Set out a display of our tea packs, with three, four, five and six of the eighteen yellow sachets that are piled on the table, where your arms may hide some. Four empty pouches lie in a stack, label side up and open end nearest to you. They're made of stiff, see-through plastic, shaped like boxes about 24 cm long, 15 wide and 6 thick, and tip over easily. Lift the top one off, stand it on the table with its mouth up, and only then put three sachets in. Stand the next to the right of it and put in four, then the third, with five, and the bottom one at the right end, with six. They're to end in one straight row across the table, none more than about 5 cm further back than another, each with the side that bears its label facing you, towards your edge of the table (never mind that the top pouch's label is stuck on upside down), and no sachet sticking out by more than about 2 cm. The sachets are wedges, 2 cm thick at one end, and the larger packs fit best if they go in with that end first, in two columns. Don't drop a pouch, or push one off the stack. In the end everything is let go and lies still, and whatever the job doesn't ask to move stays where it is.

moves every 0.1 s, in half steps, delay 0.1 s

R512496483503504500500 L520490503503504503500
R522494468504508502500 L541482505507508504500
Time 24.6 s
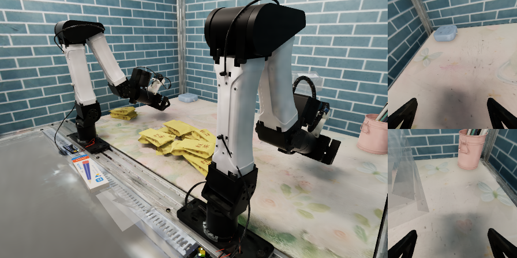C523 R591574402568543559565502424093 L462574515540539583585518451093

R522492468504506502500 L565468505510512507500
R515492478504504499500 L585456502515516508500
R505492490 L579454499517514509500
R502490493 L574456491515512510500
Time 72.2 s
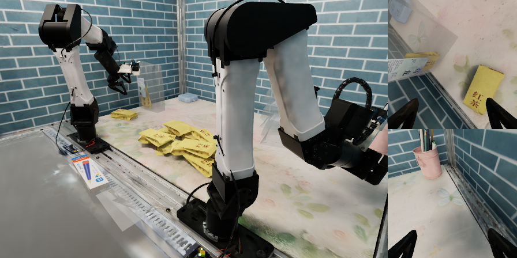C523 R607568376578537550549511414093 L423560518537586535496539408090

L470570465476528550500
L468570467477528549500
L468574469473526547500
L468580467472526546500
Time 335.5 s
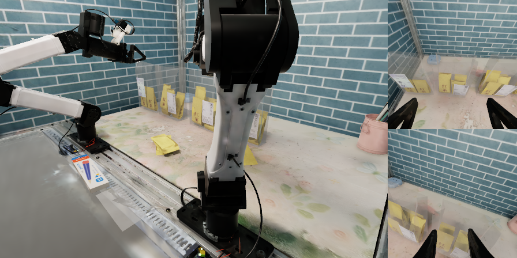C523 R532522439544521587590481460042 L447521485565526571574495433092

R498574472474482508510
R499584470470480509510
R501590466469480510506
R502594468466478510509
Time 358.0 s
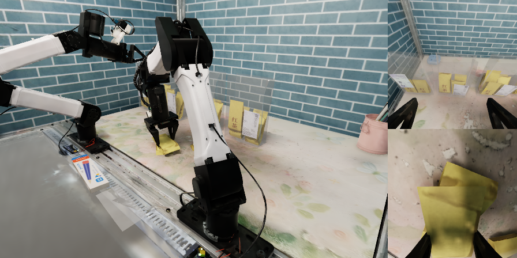C523 R475588430509600502586491550052 L447521485565526571574495433092

R514400509534506509490
R526382522548510507490
R536380532556514507490
R547392535559518505490
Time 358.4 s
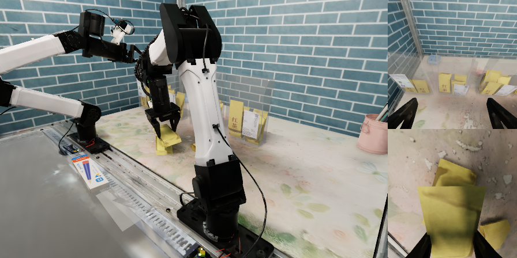C523 R477577430507599515587486547052 L447521485565526571574495433092

R553404538558522503490
R561406541559524502490
R562402543562526502490
R563398540564526500490
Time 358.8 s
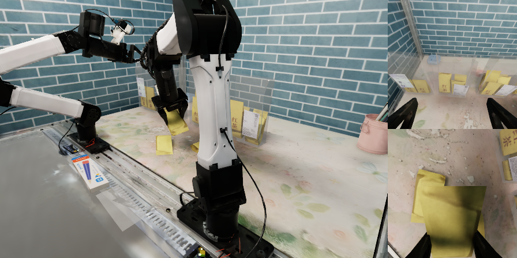C523 R484566432509592537590477536052 L447521485565526571574495433092

R563392540565526502490
R564390539565526502490
R568388537566526500490
R568386534566526500490
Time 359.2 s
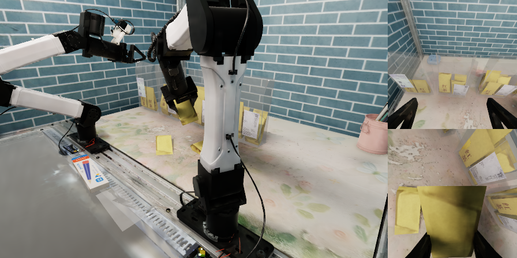C523 R493555435515580557593469519052 L447521485565526571574495433092

R570384533569524501490
R567380533569524501490
R568376532569522501490
R564370533569522501490
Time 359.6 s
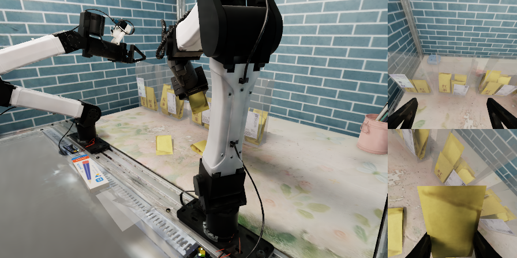C523 R503545438523563574594466500052 L447521485565526571574495433092

R563368529572520501490
R563366523572520501490
R563364517572520501490
R568360513574520502490
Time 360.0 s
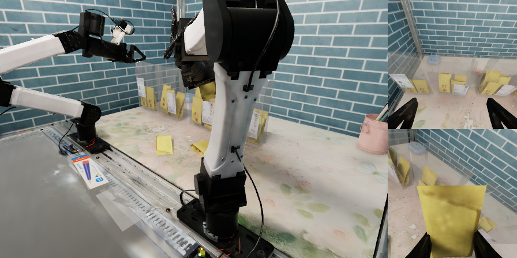C523 R512533442531543585593468482052 L447521485565526571574495433092

R568356508575520501490
R574360499574522502490
R577360494574524502490
R585370491571526505490
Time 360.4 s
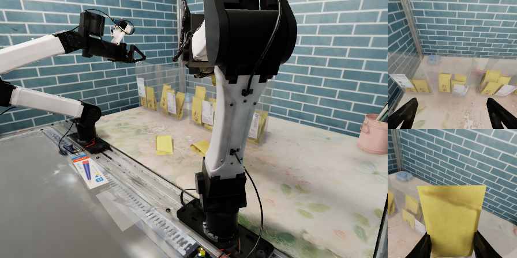C523 R523520445541517590590476463052 L447521485565526571574495433092

R591382488566528509490
R573404486555522509490
R572432492545522513490
R579452497539522515490
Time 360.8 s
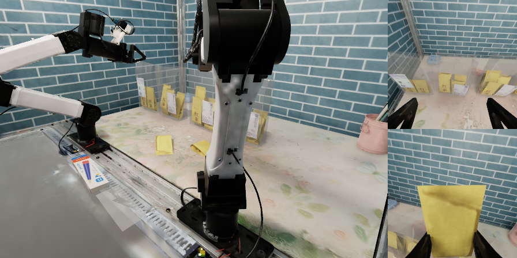C523 R534510445551501586585488450052 L447521485565526571574495433092

R585462500536524518490
R576484499528522518490
R559492502524518516490
R550496500521514513490
